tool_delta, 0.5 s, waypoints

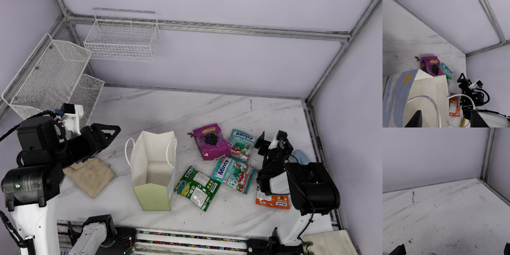R 367 832 495, 34 14 93, 94 1 -35, 93. L -211 542 332, 54 45 71, 65 -76 -1, 45. Camera 942, 1 84 55, 100 -2 0

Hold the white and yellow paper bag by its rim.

L489501498501499498499
